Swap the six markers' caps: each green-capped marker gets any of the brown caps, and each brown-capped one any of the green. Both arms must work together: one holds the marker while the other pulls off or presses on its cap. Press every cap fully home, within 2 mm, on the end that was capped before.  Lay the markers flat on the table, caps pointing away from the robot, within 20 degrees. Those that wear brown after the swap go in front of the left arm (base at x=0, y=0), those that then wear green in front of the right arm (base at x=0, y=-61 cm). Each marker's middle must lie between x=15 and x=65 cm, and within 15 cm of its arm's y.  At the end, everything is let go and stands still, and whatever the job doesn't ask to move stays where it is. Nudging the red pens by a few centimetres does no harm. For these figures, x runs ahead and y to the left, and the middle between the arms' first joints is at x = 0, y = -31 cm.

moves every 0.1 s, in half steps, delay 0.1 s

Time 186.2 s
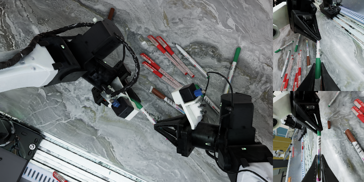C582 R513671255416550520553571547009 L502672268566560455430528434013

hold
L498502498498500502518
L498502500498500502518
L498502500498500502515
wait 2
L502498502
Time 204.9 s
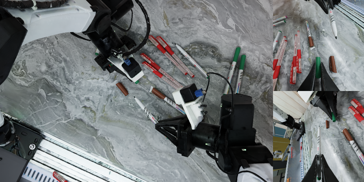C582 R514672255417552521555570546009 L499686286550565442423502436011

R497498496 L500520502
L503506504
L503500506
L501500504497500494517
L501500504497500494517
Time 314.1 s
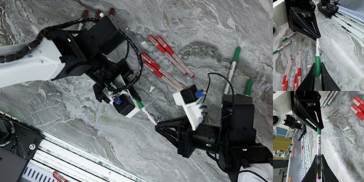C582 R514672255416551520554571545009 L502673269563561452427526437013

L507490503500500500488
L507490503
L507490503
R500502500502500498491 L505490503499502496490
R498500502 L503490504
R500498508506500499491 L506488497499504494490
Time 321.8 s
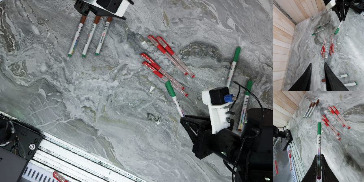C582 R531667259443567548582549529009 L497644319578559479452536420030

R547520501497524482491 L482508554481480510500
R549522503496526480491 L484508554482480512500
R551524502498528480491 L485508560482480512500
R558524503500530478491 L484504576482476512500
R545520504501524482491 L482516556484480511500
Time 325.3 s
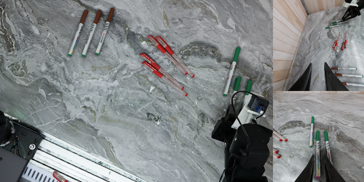C582 R566679267524563574595502468024 L494639341579561492470527409030

R494462481502500500511
R491474473498498500511
R488486470494498501506
R488496470492498502500
R489504474492498502500
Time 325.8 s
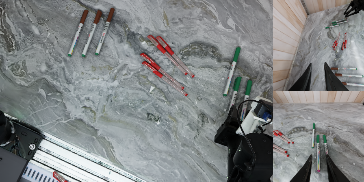C582 R565671264524560576594504467034 L494639341579561492470527409030

R491506473492498502505
R491506473492498502505
R491500475
R489500476
R492504481
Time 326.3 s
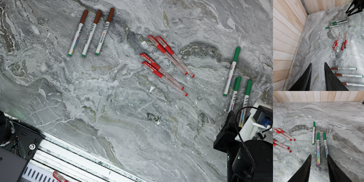C582 R564670261524561576595504468039 L494639341579561492470527409030

R495506485
R496508489
R496506491
R497502494
R497502494
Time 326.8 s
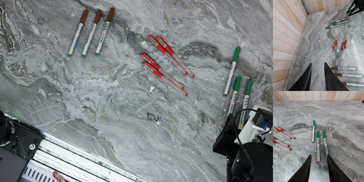C582 R564671259524562575595503467039 L494639341579561492470527409030

R495500497
R495500497
hold
hold
hold
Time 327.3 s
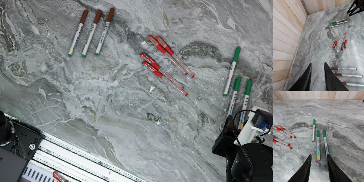C582 R564671259523563574595503468039 L494639341579561492470527409030

hold
hold
hold
hold
hold
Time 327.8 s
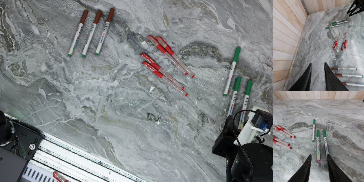C582 R564671259523563574595503468039 L494639341579561492470527409030

hold
hold
hold
hold
hold
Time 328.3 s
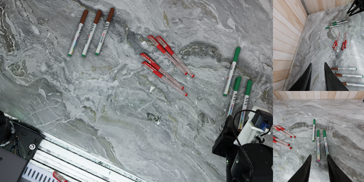C582 R564671259523563574595503468039 L494639341579561492470527409030

hold
hold
hold
hold
hold
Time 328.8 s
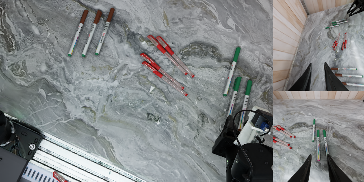C582 R564671259523563574595503468039 L494639341579561492470527409030

done
